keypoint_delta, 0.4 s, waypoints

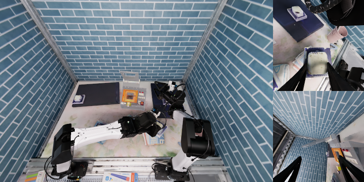R 141 544 497, -66 -7 75, 10 98 19, 93. L 124 630 244, 66 68 30, 66 -34 -67, 51. Camera 800, 1 77 64, 100 -1 0

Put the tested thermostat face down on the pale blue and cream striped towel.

R500500500501496501503505503 L524539496433548538485506486
